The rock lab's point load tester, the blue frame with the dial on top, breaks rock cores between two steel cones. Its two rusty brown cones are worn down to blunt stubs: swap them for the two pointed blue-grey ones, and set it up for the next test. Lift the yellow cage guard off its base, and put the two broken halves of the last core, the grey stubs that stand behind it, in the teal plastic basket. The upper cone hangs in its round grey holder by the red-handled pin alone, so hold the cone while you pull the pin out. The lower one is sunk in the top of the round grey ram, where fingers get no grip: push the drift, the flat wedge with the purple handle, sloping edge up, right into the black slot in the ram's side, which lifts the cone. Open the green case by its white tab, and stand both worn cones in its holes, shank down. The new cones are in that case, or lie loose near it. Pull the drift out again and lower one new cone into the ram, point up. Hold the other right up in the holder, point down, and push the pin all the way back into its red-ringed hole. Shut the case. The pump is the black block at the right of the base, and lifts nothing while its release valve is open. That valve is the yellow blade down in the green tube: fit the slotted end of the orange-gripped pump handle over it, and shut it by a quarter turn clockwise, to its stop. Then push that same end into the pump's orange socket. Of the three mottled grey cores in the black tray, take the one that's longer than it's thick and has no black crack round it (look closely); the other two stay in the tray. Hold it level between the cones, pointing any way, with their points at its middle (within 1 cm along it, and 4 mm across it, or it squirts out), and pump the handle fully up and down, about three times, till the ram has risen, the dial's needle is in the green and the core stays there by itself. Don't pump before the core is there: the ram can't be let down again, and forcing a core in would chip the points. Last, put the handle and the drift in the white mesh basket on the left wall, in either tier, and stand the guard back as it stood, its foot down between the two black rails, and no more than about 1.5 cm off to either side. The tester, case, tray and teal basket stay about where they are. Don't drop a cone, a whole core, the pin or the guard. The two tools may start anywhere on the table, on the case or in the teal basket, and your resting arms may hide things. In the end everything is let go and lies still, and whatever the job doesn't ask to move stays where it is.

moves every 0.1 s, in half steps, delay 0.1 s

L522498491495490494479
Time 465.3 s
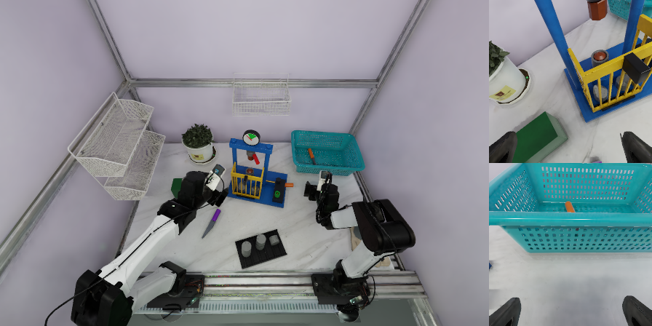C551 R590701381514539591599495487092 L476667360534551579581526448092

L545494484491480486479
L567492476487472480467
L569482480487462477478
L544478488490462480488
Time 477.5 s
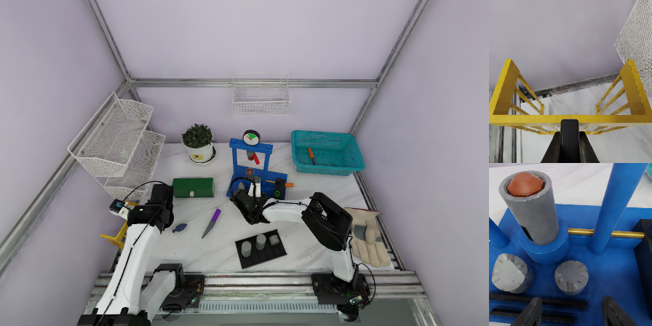C551 R514704370511557581599500486055 L402671319421560514519502598014

L469516501507472508490
L478512499508482509490
L485514496504490508490
L490518493500494507490
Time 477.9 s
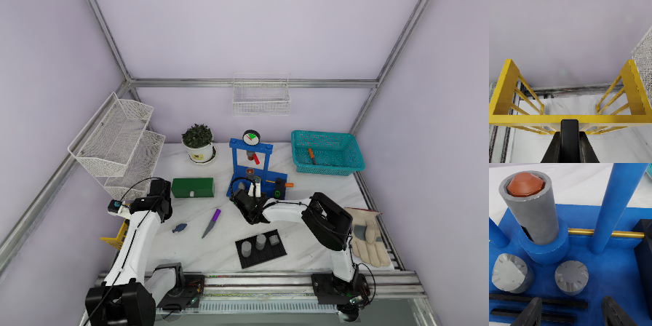C551 R514704370511557581599500486055 L399675321420560506507499600014

L493522490497496508490
L493518490495496506490
L493516490494496508490
L493516490494498508490
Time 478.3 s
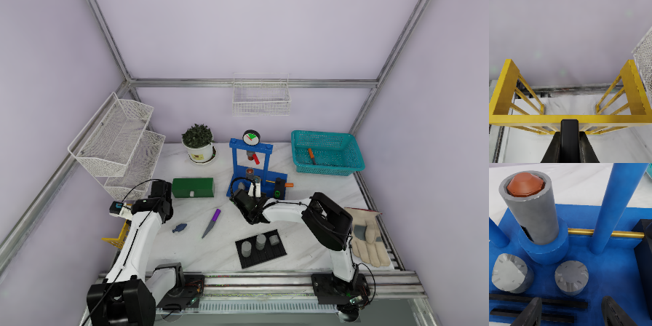C551 R514704370511557581599500486055 L398677322420560506506498600014

L493518487494498508490
L494514485494498505490
L498514486493498502490
L498512486493498502490
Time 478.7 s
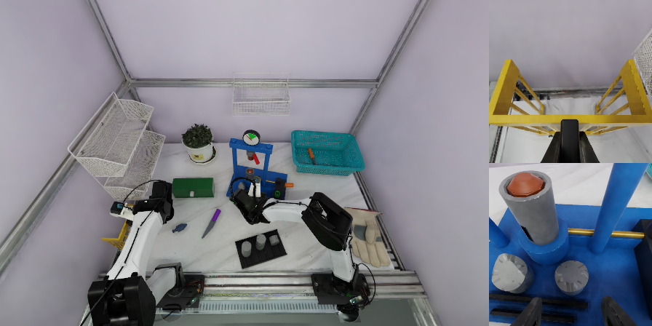C551 R514704370511557581599500486055 L398678322419558505505497600014

L498512486493500502490
L498512486493498502490
L498512486493498502490
L500512487493500500490
L501510488
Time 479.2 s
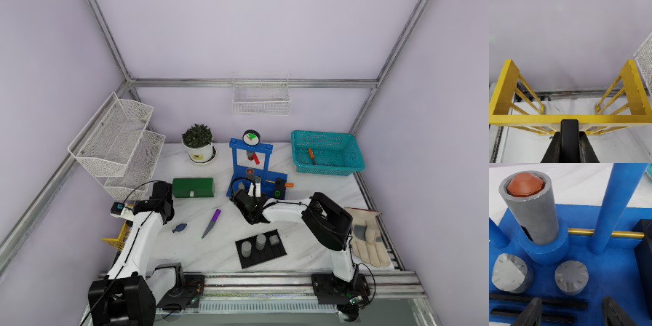C551 R514704370511557581599500486055 L397679321418557505504498600014

L502508491
L503508492
L504508495
L504508495
L504508495
L504508495
L504508495
L502508497
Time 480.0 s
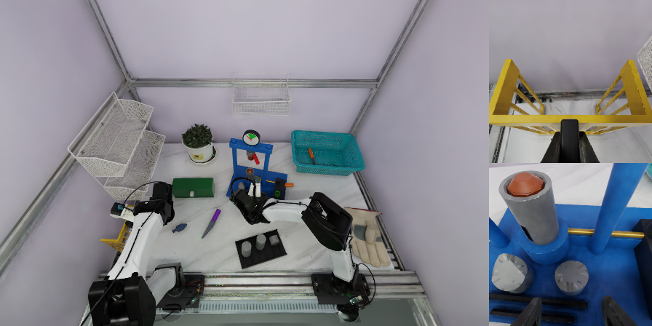C551 R514704370511557581599500486055 L397679321417556504504498600014

L502508497
L502506497
L502506497
L502504497
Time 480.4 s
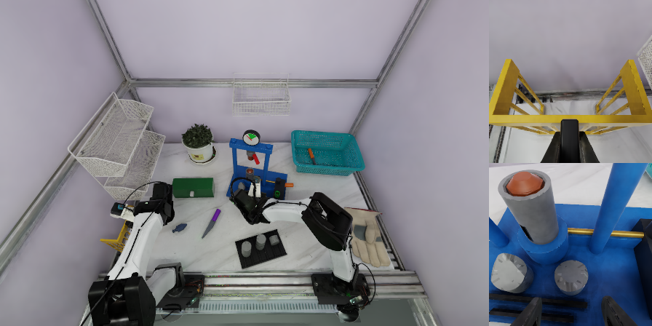C551 R514705370512557581599500486055 L397679321417556504505499600014

L502504497
L502504497
L501504498
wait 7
R500508513
R502516524
R500514523
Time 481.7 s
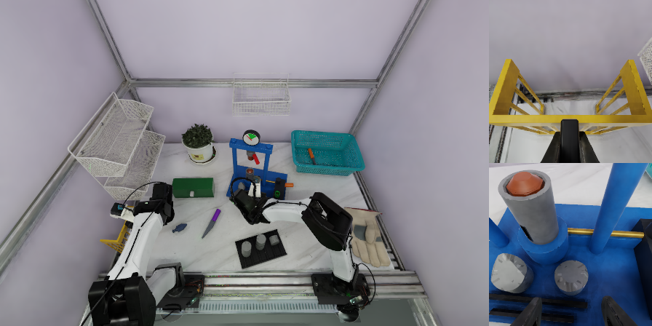C551 R514704370511557581599500486055 L397679320417556504504500600014

R501524526
R496530525
R495536524
R493536520
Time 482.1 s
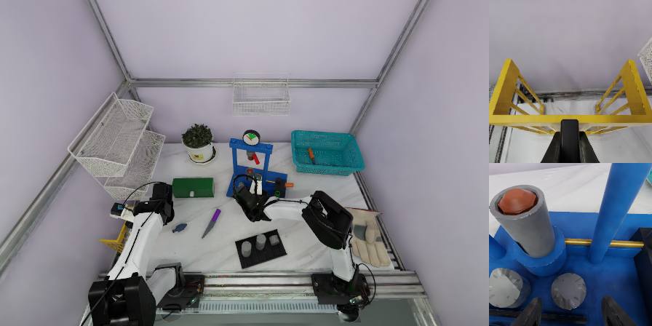C551 R516704374512556582599501485055 L397679320417556504504500600014

R491532518
R488528519
R489528521
R490528523
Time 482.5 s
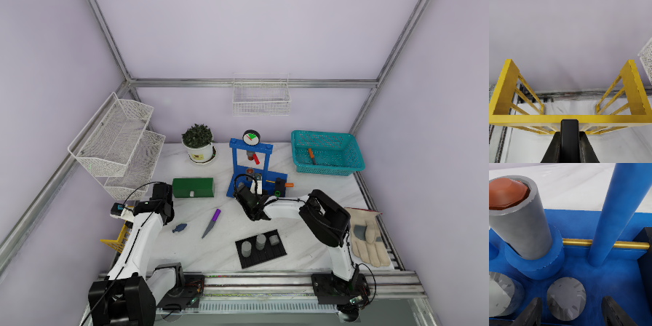C551 R516707375512556582599500485055 L397679320417556504504500600014

R490526523
R488522519
R486520515
R486518512
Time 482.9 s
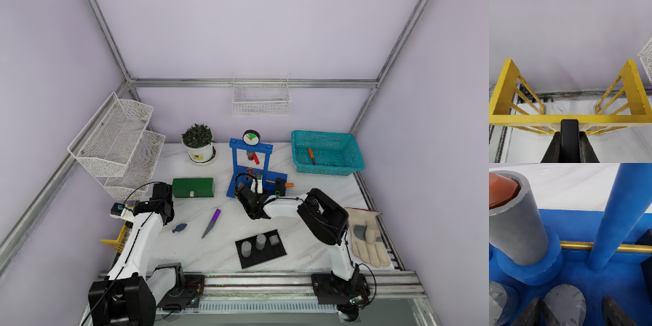C551 R517708377512557582599500485055 L397679320417556504504500600014

R487518510
R488518509
R488518509
R490516507
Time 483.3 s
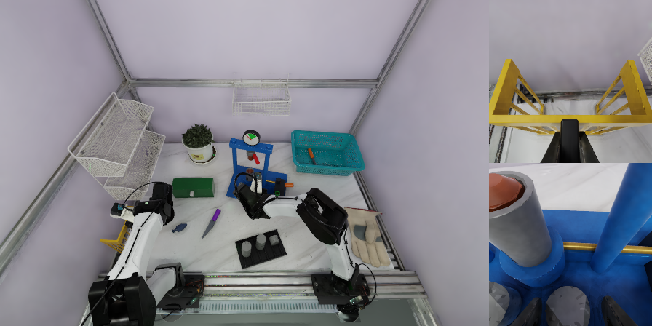C551 R516709378512557582599500485055 L397679320417556504504500600014

R495510504
R498502503
hold
hold
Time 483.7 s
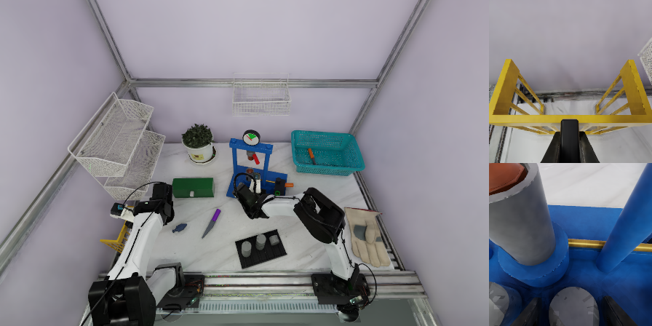C551 R515711378511558581599500486055 L397679320417556504504500600014

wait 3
R500500500500500500495
R500500500500500500495
R500500500500500500490
R500500500500500500490
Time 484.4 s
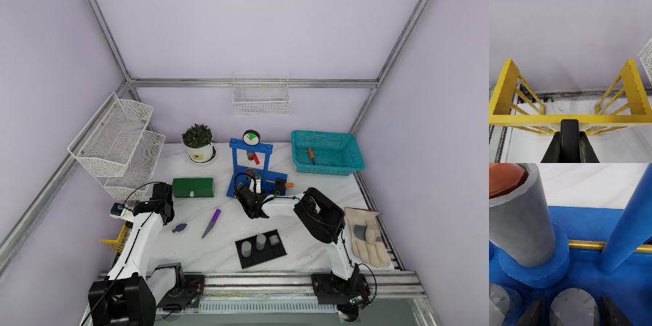C551 R515710378511557581599500486049 L397679320417556504504500600014

R500500500500500500490
R500500500500500500490
R500500500500500500490
R500500500500500500490
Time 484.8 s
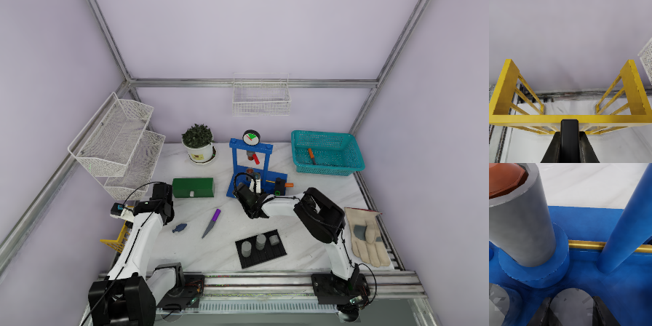C551 R515710378511557581599500486036 L397679320417556504504500600014

R500500500500500500495
R500500500500500500495
R500500500500500500495
R500500500500500500505
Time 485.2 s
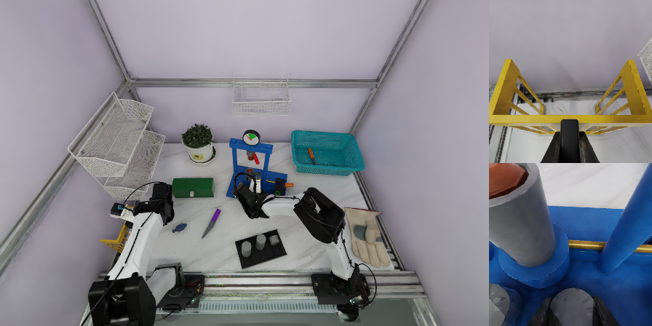C551 R515710378511557581599500486036 L397679320417556504504500600014

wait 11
R495470494504500505500 L502502501501500498537
R491442488507500508500 L502502501501500498537
R490434487508498509500 L499494502502500504526
R492428481508500509500 L503454512509498512500
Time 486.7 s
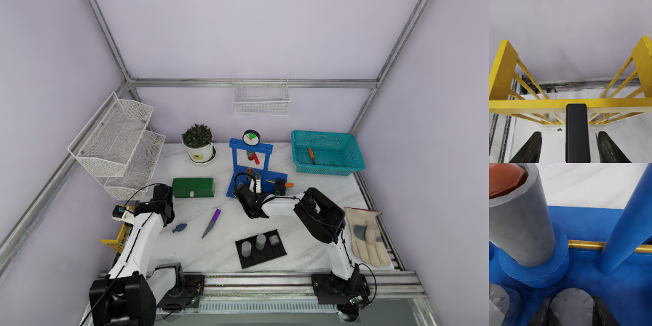C551 R515710378511557581599500486036 L399683319421562502505504600049

R491428476507500508500 L513430513510498513500
R494438465504500505500 L526410512509500514500
R499442462 L532402507509500514500
R514426458502504504500 L521418496509512514500
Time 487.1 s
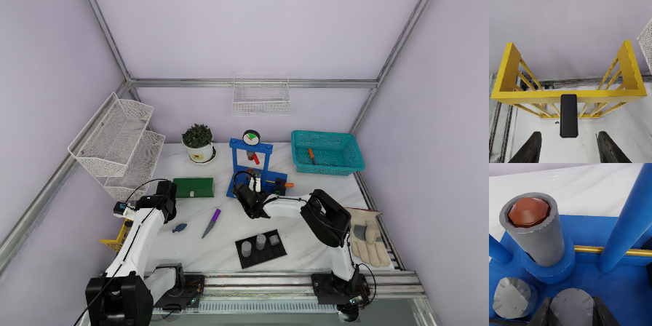C551 R513703376508557582599503488036 L403677321422563504506501600049

R528410453502506504500 L506432489513524515500
R533416460502506504500 L496446489515526514500
R546418462502508501500 L497456500509532514500
R559428462498508499500 L502470517502534514500
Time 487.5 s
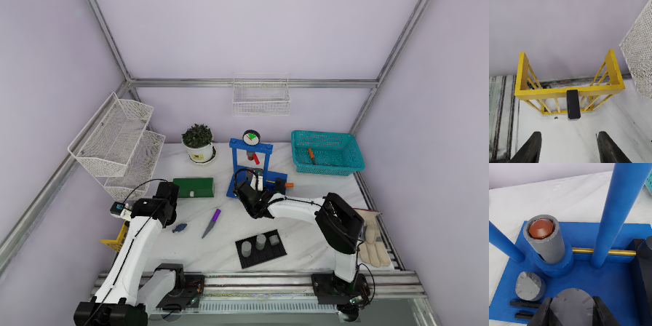C551 R515692371507557582599507487036 L406669318423562515514495599049

R570430461495510496500 L506478525500538513500
R558446467496508495500 L503480525501530511500
R562448475495508496500 L507476528504530511500
R572450482495508496500 L511474531506532509500
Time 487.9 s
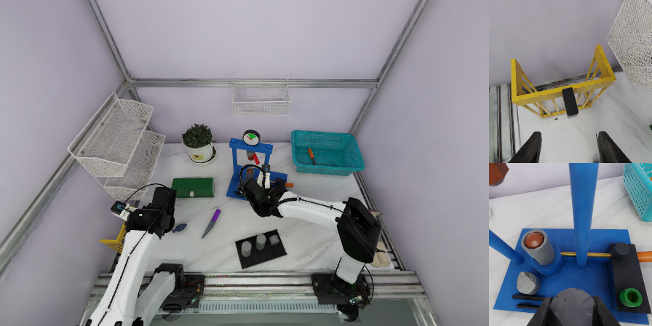C551 R520683367508558581599507485036 L407669318425562525529497596049

R585438485494508498500 L516478532506536509500
R567446486 L511478529507530508500
R568452487 L514478531507530508495
R572462492494500495500 L519478535508532509495
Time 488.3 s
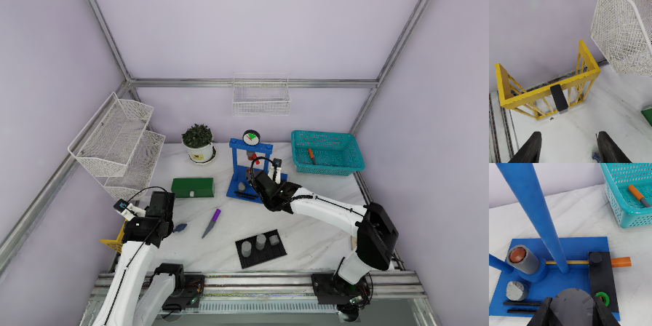C551 R530674367511559580598508481036 L409669319430562535543498590048

R584462499492502494500 L522478537510536507500
R568468497494502495500 L516476532510528507500
R564470499495500496500 L518478536511528509500
R565470504495498496500 L522480540511530509500
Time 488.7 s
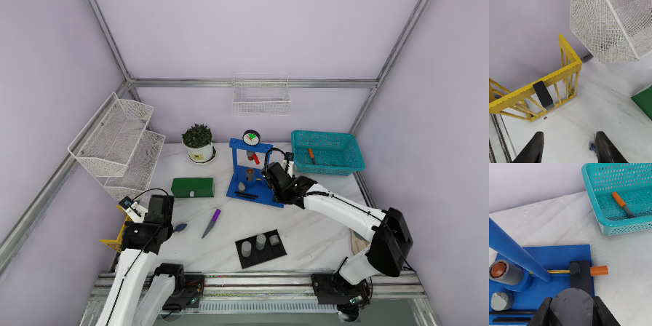C551 R540669369514560578597507477036 L412669321435563543555499584045

R577464511494498498500 L527482543512534507500
R564470506 L519476537514526505500
R557472508 L523478543514528505495
R555472514497496500500 L526482548514530505495
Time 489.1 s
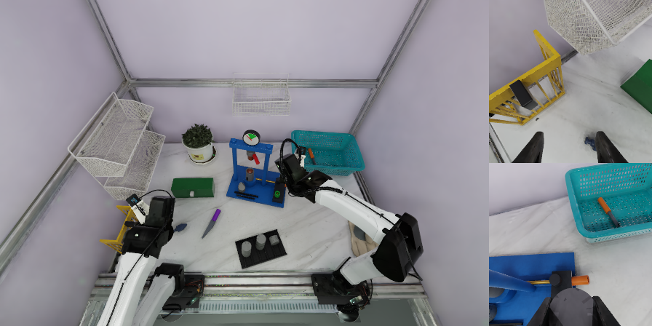C551 R552666373517563576597505475036 L416671324443564551567500574044

R567470524 L533488553514534505500
R554468519 L526480545516526505500
R543478523500496500500 L527486551514528505500
R536488532497494500500 L530494556512528504500
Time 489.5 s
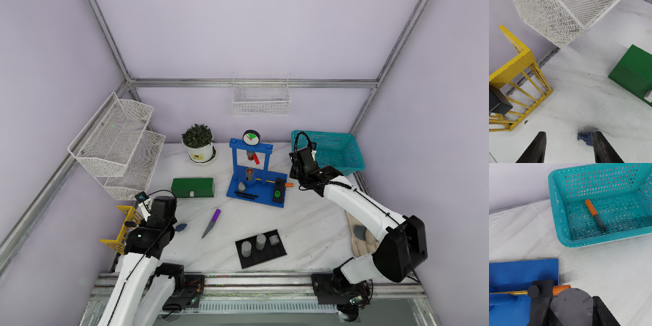C551 R563666377519566573596502473036 L420674328451566557576501564041

R547500544493496500500 L535506562508532506500
R544506541494498498500 L529500558508528506500
R541506542496496499500 L533498563512530504493
R543498546499494502500 L535496570518532503493
